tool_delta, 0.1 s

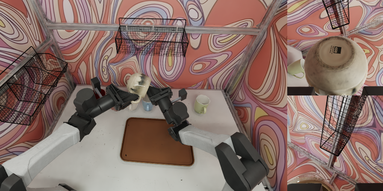R 6 478 508, -40 -34 85, 21 87 45, 9. L -36 461 427, 80 -4 60, 20 -92 -33, 15. Camera 790, 0 72 69, 100 1 0

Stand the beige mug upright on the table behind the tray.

R499499500500500501491 L500502500500500500520
